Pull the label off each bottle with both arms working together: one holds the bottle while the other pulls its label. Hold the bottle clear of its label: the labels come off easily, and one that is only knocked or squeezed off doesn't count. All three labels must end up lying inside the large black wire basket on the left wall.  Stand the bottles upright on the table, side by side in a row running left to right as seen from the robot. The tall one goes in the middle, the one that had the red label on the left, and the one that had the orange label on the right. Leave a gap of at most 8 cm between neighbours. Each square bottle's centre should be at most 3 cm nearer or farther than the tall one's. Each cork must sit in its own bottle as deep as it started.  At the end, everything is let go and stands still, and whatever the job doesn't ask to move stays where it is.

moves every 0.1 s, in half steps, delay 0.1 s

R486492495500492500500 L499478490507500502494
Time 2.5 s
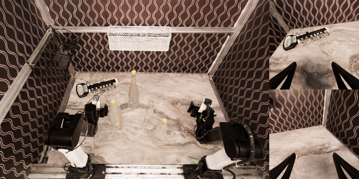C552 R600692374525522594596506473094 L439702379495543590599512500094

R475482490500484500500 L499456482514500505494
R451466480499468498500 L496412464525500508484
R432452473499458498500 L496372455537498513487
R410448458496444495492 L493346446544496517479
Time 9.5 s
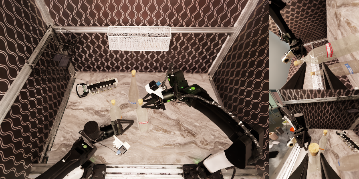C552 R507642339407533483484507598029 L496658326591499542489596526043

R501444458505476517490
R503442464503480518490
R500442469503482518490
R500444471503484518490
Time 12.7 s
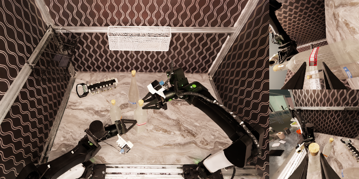C552 R507635334408525471470503595029 L500664329591500541488596526043

hold
hold
hold
hold
hold
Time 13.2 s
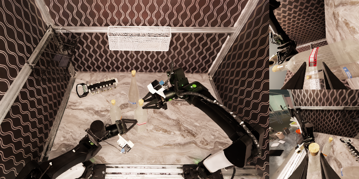C552 R507635334408525471471503596029 L501664330591500542488596526043

hold
hold
L501504498
L499508498
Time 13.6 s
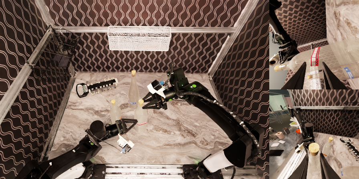C552 R507635334408526471471503596029 L501663329591499542489596527043

L499510498
L499510498
L500510500
L500510500
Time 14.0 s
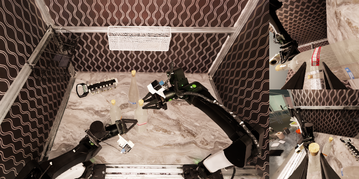C552 R507635334408526471471503596029 L501663329591497541490596527043

L500508500
L500508500
L500508500496500501468
L500508500496500501468
L500504500498500501483
L500502500498500501493
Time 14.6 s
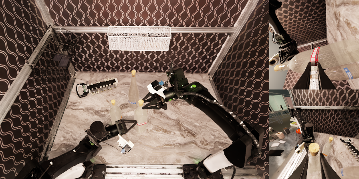C552 R507635334408526471471503596029 L501664329591498541490596526018

L500502500498500501493
L500502500498500501493
L503502489
L506502476
L507504465
L508504461
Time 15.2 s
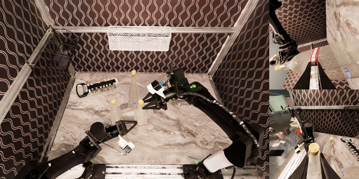C552 R507635334408525471471504596029 L501664328591498542490596526018

R500496506 L507504450
R500498508 L503504449
R502500508 L495502458501494502490
R502502506 L492506469499490502490
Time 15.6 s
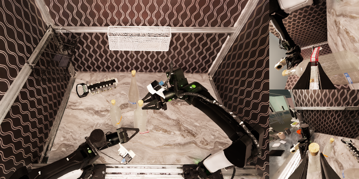C552 R506635333408525470470503595029 L503664318593497538492596527018

R501502504 L491510490497488505490
L493516504498488507490
L492512515499490504490
L493502512501492502490
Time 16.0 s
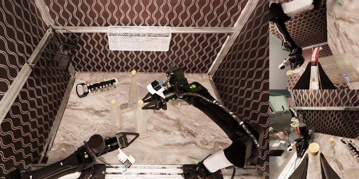C552 R506635333408524470470503595029 L503663313592498538492596527018

L494496510
L496492507
L497490505
L499490502
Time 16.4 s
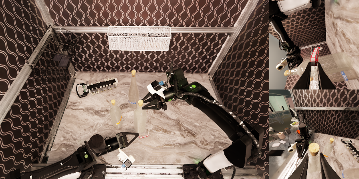C552 R506635333408524470470503595029 L503665314592500540489596525018

L499490502
L501492502
L500492500
L500492500
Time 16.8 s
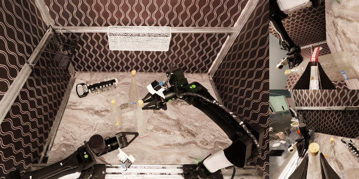C552 R506635333408525470470503595029 L502665314591499541489596525018

L500492500
L500492500
L500494500
L500494500
L502494499
L502494499
L502494499
L502494499
L502494499
L502496499
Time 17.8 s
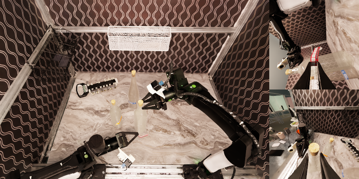C552 R506635333408525470470503595029 L502664314591499541489596526018

hold
hold
hold
hold
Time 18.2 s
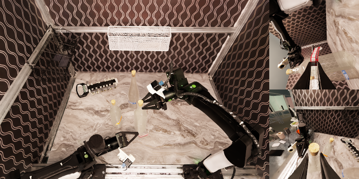C552 R506635333408525470470503595029 L502664314591498541490596527018

R508504523500506500490
R518506543500514500490
R532514580500526500490 L490488515501494502490
R540520609502534499490 L480476532499488502490
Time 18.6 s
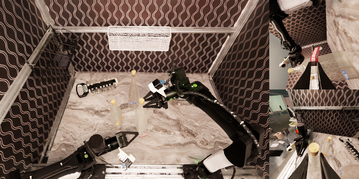C552 R508635335407525473473503596029 L502664314591498541490596526018

R546530637499540498490 L463454560498476507490
R549540657498544499490 L450448576494468510490
R546540668498546499490 L440444591490462515490
R545532670500548500490 L434448599485458521490
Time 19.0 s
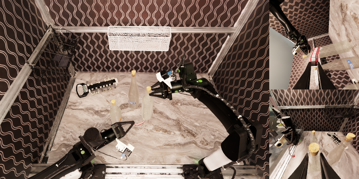C552 R516637354404525492492503600029 L497654323585495553488595527018

R529520674504548501490 L430452606481456522490
R518512678504552501490 L430456606477456523490
R506522664506548500490 L423460604475454521490
R501534647506546500490 L415458600474450520490
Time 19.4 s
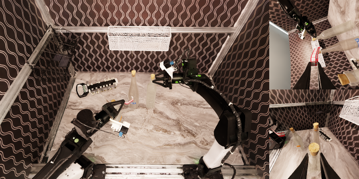C552 R523644383405527518520505598029 L484635344565501576476595519018

R498550600504532501490 L404456595473446516490
R499560563505522503490 L392456592473442516490
R499550534507514502490 L381458587471438514490
R499546519507510502490 L375460580470436512490
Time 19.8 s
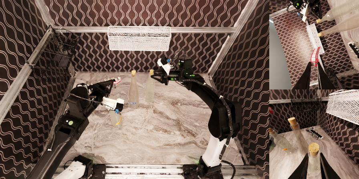C552 R523651396409528530533505594029 L472622359545509589468595507018

R498540517505508503490 L366466570467434509490
R498536515507506502490 L359468560467432507490
R498528515506504500490 L351470553466430503490
R498524515504504501490 L346478551463428500490
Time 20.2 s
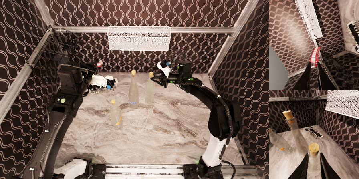C552 R523656397409527532535504594029 L450607375509519598465593485018

R497518513504504501526 L343500547462430498490
R499516511504504501526 L342516543459432495490
R499516511504504501523 L344546535459436493490
R500526506496506499500 L348560529460440490490
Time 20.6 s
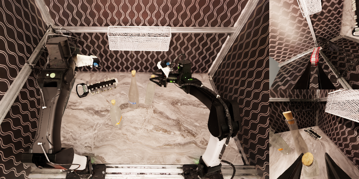C552 R523655398409524533534500594053 L426598386475529593474590465018

R522534496493506496500 L351588522459444488490
R544536486491506496500 L353600522461448486490
R566522459493506498500 L378610523463458485490
R582494436499506502500 L404612526465468485490
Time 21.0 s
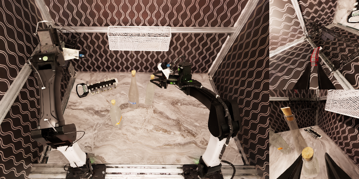C552 R525659397409525534536503593053 L401606393453543577490584447018

R525454404509508510509 L445608526467484484490
R458430385515508519509 L472598526469492486490
R405428402519506524512 L488582516474496488490
R388436433516508529508 L495568512478500489490
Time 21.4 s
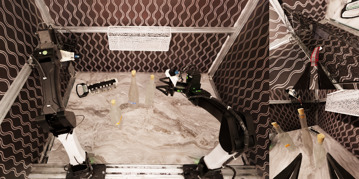C552 R532657385410523538540504592062 L392618399448554566499577436018

R418452479513514525507 L498550501483500490490
R444468501506518521500 L499534496488498493490
R475478513504518514500 L500526494490498494516
R492492515500514508500 L500526492490498494516
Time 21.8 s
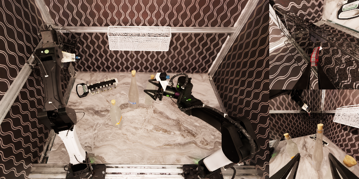C552 R513647373408507538538500593071 L391623401449558563500573432019

R500510516497512503500 L500526494490498494512
R501518512494508500500 L500526494490498494500
R501522510493506498500 L499526496492498494500
R500526508493506496500 L499520496495498495500
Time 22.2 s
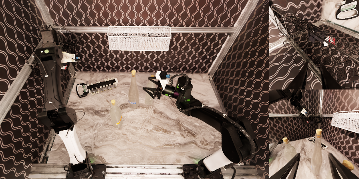C552 R513644375409503541541500591071 L391624401449560562501572431032

R500524506493504498500 L499512496
R499518504495502497500 L499508498
R498510501 L502506499
hold
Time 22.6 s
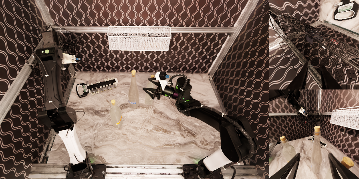C552 R513647376410504543543502590071 L391626400450562560503571429032

hold
hold
hold
L500494500
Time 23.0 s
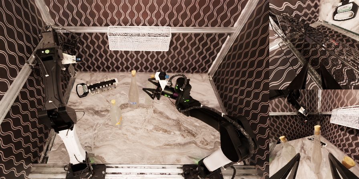C552 R513648376410505543543502590071 L391627401450563560503570429032

L499494498
L499494498
R500496500 L499494498
R500496500 L499488498
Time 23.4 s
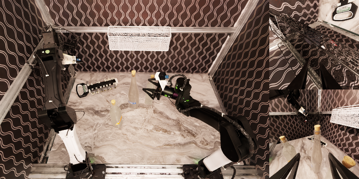C552 R513648376410506543543502590071 L391628401450563559503569428032

R500496500 L499486498
R500496500 L499488498
R489496507499508498500 L499488498
R478496512498516494500 L499488498
R461494525495532491500 L502478491505500503500
R450490538494544487500 L504468484507500504500
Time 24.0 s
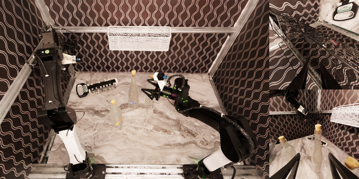C552 R510649375411508545545503589071 L391627400450563560503570429032

R438494563494548487500 L510446470516498506500
R433508583492550486500 L516432458521496507500
R449522587491540488500 L552440461524496504500
R465526576492528492500 L585452470525498501500
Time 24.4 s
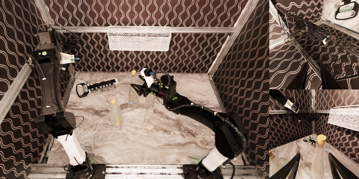C552 R498645380418511557557501582071 L392621396449559563502574433032

R489516551495518495500 L626482484524500498500
R500502531498512499500 L648502495523502494500
R504494515500508500500 L649514492525500493500
R503492510 L641518484527498493500
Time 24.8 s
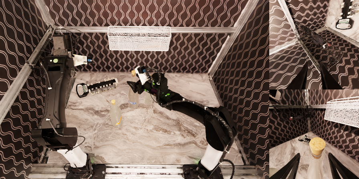C552 R494650388426517564566501576071 L415616390454550573499582443032

R500490508501504502460 L635520471531500493500
R500490508501502504460 L631514462536500494500
R500492506501502504460 L629514454540504495500
R499498504501502502468 L628514452545506496500
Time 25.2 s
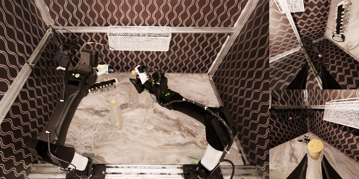C552 R494649389426517566567501575030 L441622383462544582496587452032

R499500504501500502473 L625520449546506494505
R499500502501500502474 L624522447547508491505
R499500502501500502474 L622526446547506489500
L619530442544506486500
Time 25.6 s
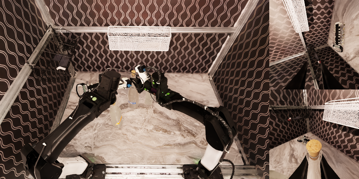C552 R494649389427517566567501574027 L464630373474529592491594468036

R500478500 L613538444541504483500
R500456500 L611544443538504479500
R508420492 L605556444533502478500
R517384479 L606568446527502478500
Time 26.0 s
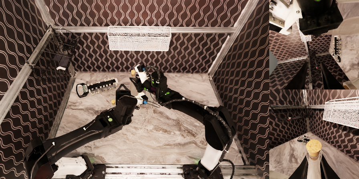C552 R494648390427519566567502574027 L485640362486514598494599485036

R548374439507500504490 L602586447521502480500
R578362400513502509490 L597594446519502478500
R601352383518502514490 L593598445516500477500
R604346388523502516490 L591600446515500477500
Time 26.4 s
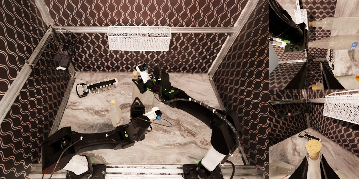C552 R500646383429530564568503573027 L503655353495506600500600494036

R584358419526502520490 L580590457512500476500
R568386444523502516490 L566580469510500476500
R545418469518502514490 L536548503507498481500
R530436479516500512490 L518518526505496486500
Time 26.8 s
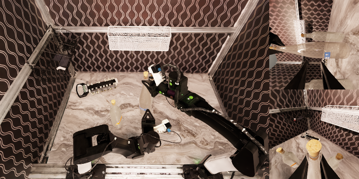C552 R510634371429525566569503573027 L516670347499502600506600498036

R518438483518498512490 L509496526503496489500
R514430482518498514490 L509496518502496493500
R512420482521498517490 L510508506
R512416484523498516490 L513514501
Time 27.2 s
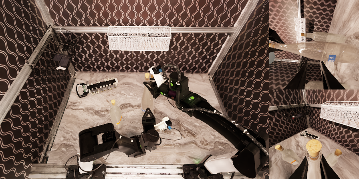C552 R512636371430529566569503572027 L517671350497500600513599500036

R512418484523498516490 L513514501
R509428489521498515490 L513514501
R503448495518498512490 L510514499
R499472502510500508490 L506510498
